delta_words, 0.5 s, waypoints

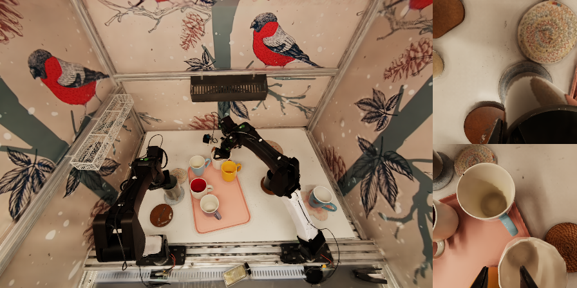R -15 721 537, -51 85 8, 19 2 98, 29. L -272 747 387, -10 98 18, 96 4 29, 7. Camera 873, -1 76 65, 100 2 0

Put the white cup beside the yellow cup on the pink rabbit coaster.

R left 5 down 49 tipaway 0 close 1 L right 1 down 18 near 2 close 7
